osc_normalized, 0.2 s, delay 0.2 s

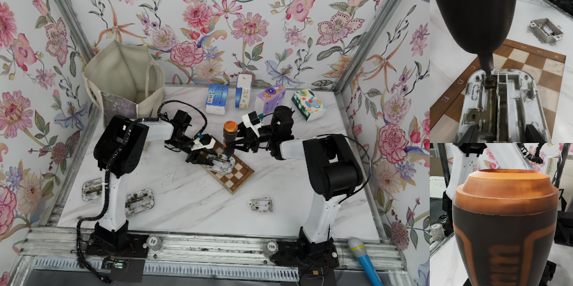R 311 -43 188, -24 97 0, 97 24 2, 39. L 317 12 47, -25 -87 -43, -96 27 0, 43. Camera -150 -14 859, 55 2 -83, 4 -100 0

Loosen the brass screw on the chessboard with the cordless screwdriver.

[0.028, -0.017, 0.041, -0.022, 0.094, -0.077, 1.00, 0.000, 0.002, -0.002, 0.006, 0.001, 0.001, -0.17]
